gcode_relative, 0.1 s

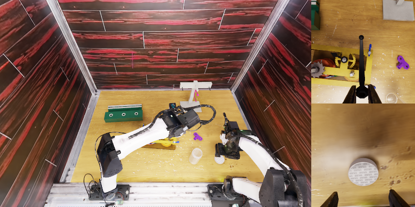R 166 -307 63, 0 0 -100, -13 -99 0, 68. L 265 -23 220, 57 -3 -82, 3 -100 6, 14. Camera -124 62 885, 63 0 -77, 0 -100 -1

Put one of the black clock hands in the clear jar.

T1 G91 G1 X0.0 Y0.0 Z0.0 A0.0 B0.0 C0.0 S67.8
T2 G91 G1 X-10.3 Y-9.4 Z1.9 A0.3 B-4.0 C-1.0 S0.0
